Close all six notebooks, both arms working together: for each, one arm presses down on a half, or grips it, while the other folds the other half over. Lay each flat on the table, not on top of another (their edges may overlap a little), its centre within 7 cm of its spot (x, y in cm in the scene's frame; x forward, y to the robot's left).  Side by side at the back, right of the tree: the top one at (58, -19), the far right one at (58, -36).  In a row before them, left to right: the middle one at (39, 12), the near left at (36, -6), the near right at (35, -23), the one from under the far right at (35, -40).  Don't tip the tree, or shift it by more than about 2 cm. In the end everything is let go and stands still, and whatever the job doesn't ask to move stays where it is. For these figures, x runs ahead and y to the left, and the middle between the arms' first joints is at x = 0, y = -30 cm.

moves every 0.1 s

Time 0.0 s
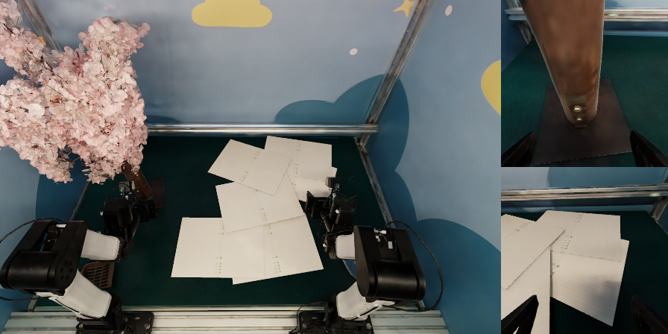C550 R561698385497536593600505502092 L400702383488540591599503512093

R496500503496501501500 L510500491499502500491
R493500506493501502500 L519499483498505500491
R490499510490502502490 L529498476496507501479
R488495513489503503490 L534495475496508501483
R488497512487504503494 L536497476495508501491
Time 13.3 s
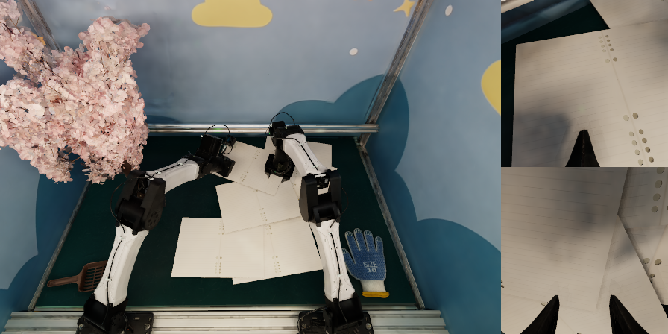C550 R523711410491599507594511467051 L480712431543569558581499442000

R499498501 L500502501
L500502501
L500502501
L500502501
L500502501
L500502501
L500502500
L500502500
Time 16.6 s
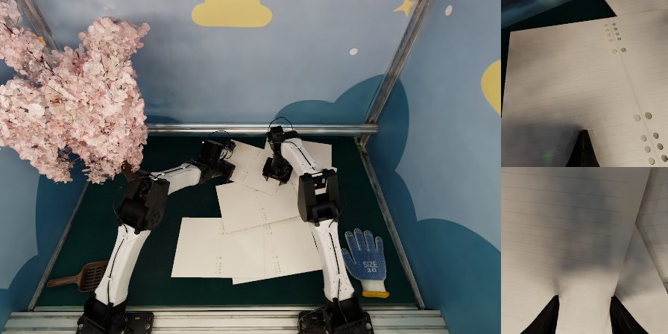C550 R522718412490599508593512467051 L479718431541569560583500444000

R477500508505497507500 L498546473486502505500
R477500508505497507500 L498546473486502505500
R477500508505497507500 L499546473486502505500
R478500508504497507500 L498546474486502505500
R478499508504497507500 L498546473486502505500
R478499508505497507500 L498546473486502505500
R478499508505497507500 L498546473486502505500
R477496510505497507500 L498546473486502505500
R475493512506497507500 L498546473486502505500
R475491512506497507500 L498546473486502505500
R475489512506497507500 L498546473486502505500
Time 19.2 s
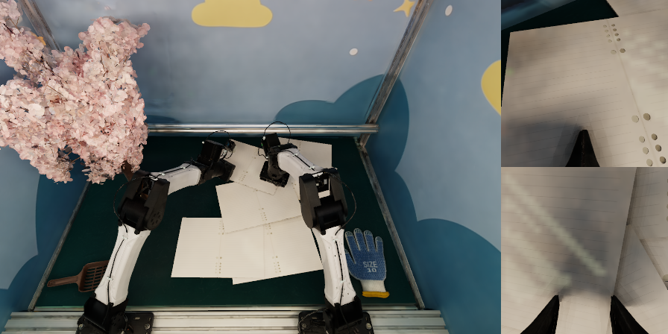C550 R521718412499595530594511467051 L479718431540568561583500445000

R474473515513507511500 L499546472485503505500
R474469515513510516500 L499546472485503505500
R474465515514512520500 L499546472485503505500
R474460514516507524500 L499546472485503505500
R474456513517503528500 L500546472485503505500
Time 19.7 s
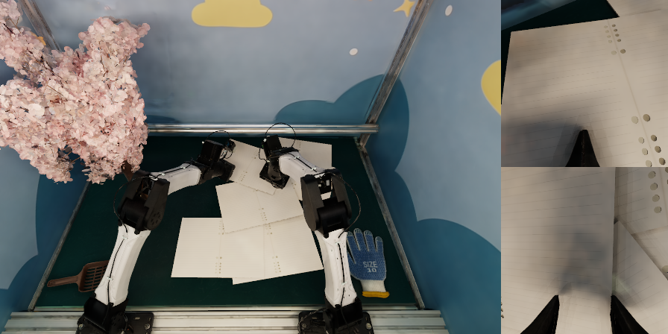C550 R520716412495593536587522456051 L479718431540568561583500445000

R475453512518499530500 L500546472485503505500
R477450513519497531500 L500546472485503505500
R478450512519497530500 L500546472485503505500
R479451512518496528500 L500546472485503505500
R479457512519499520495 L500546472485503505500
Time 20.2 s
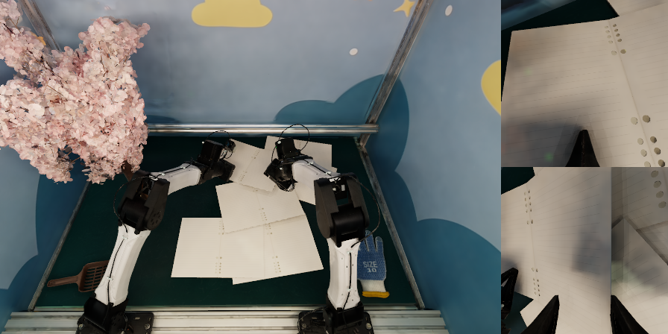C550 R520710412475584548577547457050 L479718431540568561583500445000

R478462513520502513495 L500546472485503505500
R478466514521505508493 L500546472485503505500
R478467515522506505500 L500546471485503505500
R477464516522507503494 L500542474487503504500
R480460517522508501500 L501539476488503504500
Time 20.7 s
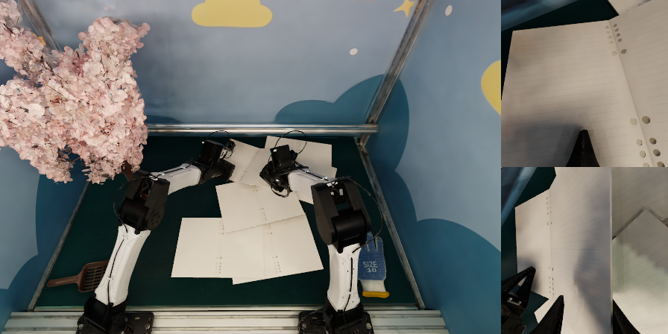C550 R513708412473575560573557462041 L479718431540568561583500445000

R493460517521512497494 L501535478489503503500
R507464517519516494500 L500531481490502503500
R513468516518518491494 L492528487491500504500
R513470514517518489500 L486525492493498504500
R512471512516518488494 L486521495494497504500
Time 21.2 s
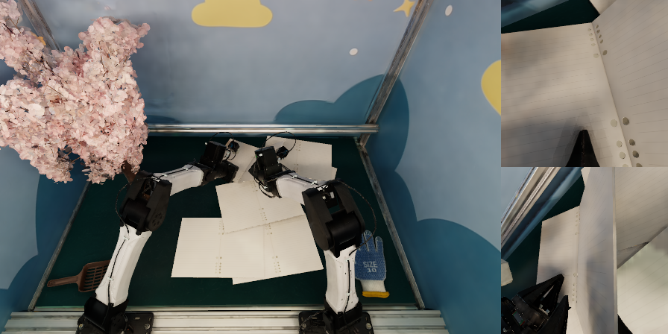C550 R506701415483565574574558466032 L483718429544568559581499441000

R512472511515518488500 L487518497495497504500
R512472512515517487495 L487515498496497503500
R510472514515517486500 L487512501497497503500
R508472516516516486494 L487509502498496503500
R508475516515516484495 L488506504499496502500
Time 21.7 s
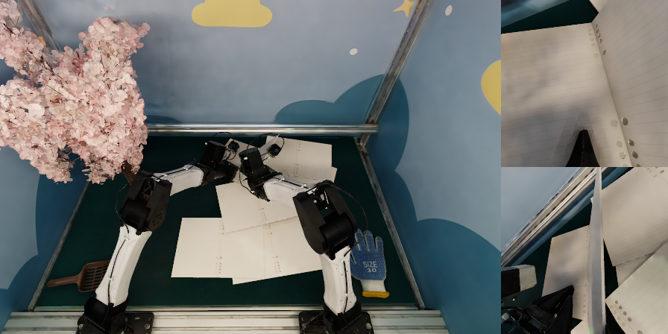C550 R502695416499555584577554466023 L483718429544568559581499441000

R517485510511513487488 L488500504499496502500
R524490506508511490491 L489496503499497502500
R527493504506509493495 L489494503499497502500
R525495503504508494487 L489491504499497502500
R523494503503508495487 L489488504499497502500
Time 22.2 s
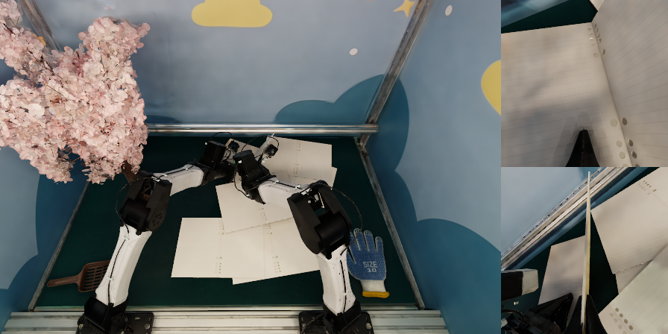C550 R503695417507550586579550465003 L483718429544568559581499442000

R520492504503507496500 L488486504499496502500
R517489505504506498500 L490483504500497502500
R517488505504506498500 L490480504500497501500
R517488505504506498500 L490480504501497501500
R515488505504506498499 L490480505501497501500
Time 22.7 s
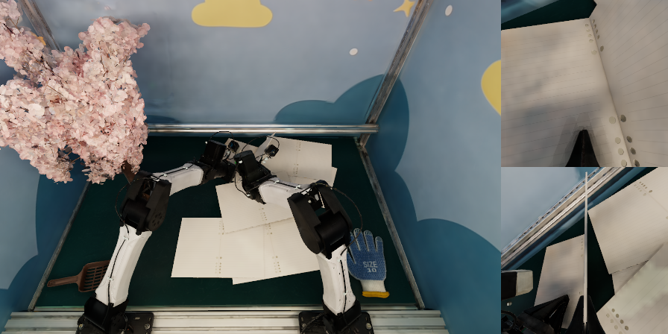C550 R503695416507551586579549464002 L483718429543569558581498442000

R515488505504506498499 L491481505501497501500
R515489505504506498499 L491480505501497501500
R514489504504505498499 L491480506502497501500
R514489504504505498499 L491480506502497500500
R512490504503505498499 L492481506503497500500
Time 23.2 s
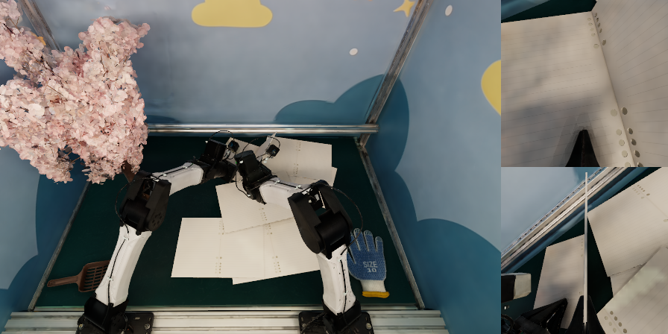C550 R505695417510549586579549463002 L482718428542571556581498442000

R510490503503504499499 L493481506503497500500
R503492501 L494482508504498499500
R491495498501498502499 L497483508505498499500
R484498497499495503499 L501483508505499498500
R484503497498494503499 L504485506505500498500
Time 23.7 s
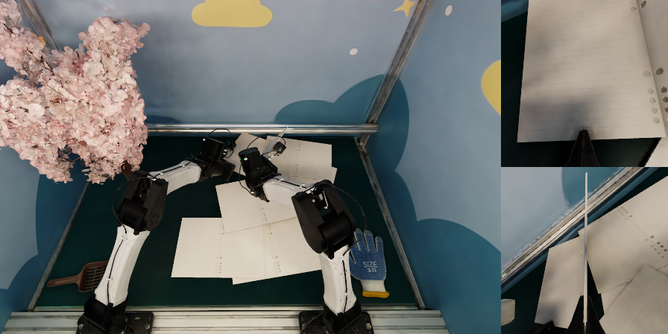C550 R512691419519545587578548459002 L479717429539572557583499445000

R485506497498494503499 L506487505504501497500
R486506497498495503499 L506488504504501498500
R488506498498495502499 L506491504504501498500
R492505498498497502499 L505493503503501498500
R496504499 L503496502
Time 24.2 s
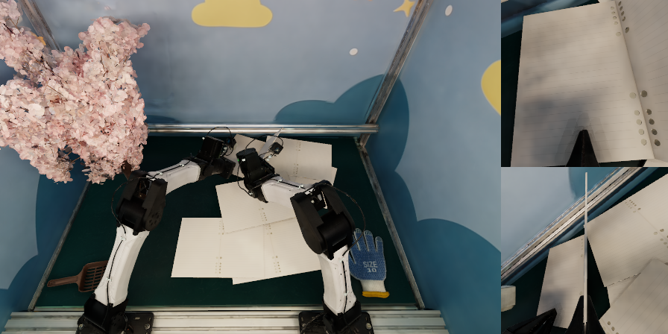C550 R508691418514546588578549462002 L480714430540570560583500445000

R499504500 L502499500
R501503500
R501503500
R502503500 L500502499
R502503500 L500502499
R501502500 L500502499
R501502500 L500502499
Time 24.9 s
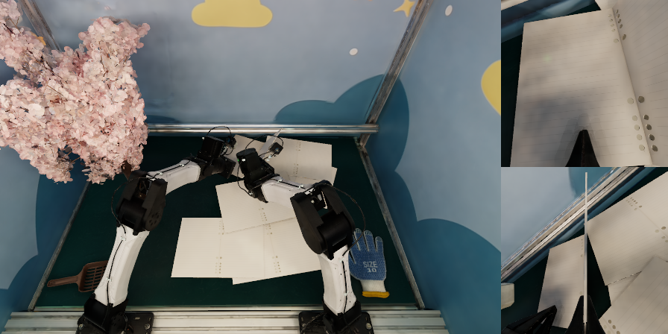C550 R508692418513547587578550462002 L480713431540569560583500445000

R501502500 L500502499
L500502499
L500502499
L500502499
R492496500499497498499 L490500495501498500500
R484491499499495496499 L479497492502496499500
R473490499498491494499 L467495488504494498500
